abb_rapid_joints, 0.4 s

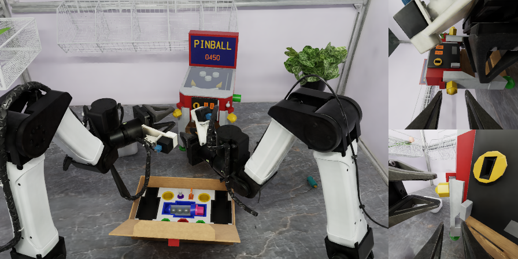R joints 44 112 39 70 10 1, 375 11 136, 83 55 -4, 55 -83 -1, 32. L joints -20 99 38 61 37 90, 382 58 188, 55 -84 -1, -2 0 -100, 39. Camera -357 22 678, 81 -3 -58, -4 -100 0
T_ROB_R: MoveAbsJ [43.9,111.6,39.3,70.0,9.8,1.1], vmax, fine, tool0;
T_ROB_R: g_MoveTo 32.3;
T_ROB_L: MoveAbsJ [-19.8,99.3,37.7,61.5,37.0,89.8], vmax, fine, tool0;
T_ROB_L: g_MoveTo 38.8;

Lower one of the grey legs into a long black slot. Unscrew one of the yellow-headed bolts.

T_ROB_R: MoveAbsJ [43.0,113.8,42.3,68.3,8.5,1.0], vmax, fine, tool0;
T_ROB_R: g_MoveTo 33.0;
T_ROB_L: MoveAbsJ [-21.0,101.0,39.9,61.8,35.8,88.5], vmax, fine, tool0;
T_ROB_L: g_MoveTo 39.1;
